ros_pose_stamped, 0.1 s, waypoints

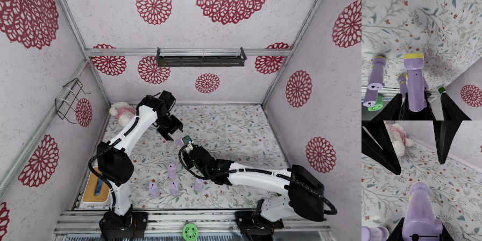R 274 20 183, 78 42 -47, 53 -84 13, 37. L 332 69 225, 3 -43 -90, 59 -72 36, 58. Camera -131 53 888, 64 -1 -77, -1 -100 0
right_pose: {position: {x: 0.2742, y: 0.0199, z: 0.1830}, orientation: {x: -0.814, y: -0.271, z: -0.506, w: 0.087}}
right_gripper: {position: 0.0372}
left_pose: {position: {x: 0.3323, y: 0.0694, z: 0.2252}, orientation: {x: 0.925, y: 0.309, z: -0.052, w: 0.213}}
left_gripper: {position: 0.0583}

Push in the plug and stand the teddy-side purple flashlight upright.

right_pose: {position: {x: 0.2551, y: 0.0048, z: 0.1478}, orientation: {x: -0.877, y: -0.291, z: -0.376, w: 0.061}}
right_gripper: {position: 0.0000}
left_pose: {position: {x: 0.3394, y: 0.0906, z: 0.2323}, orientation: {x: 0.919, y: 0.327, z: -0.061, w: 0.210}}
left_gripper: {position: 0.0589}
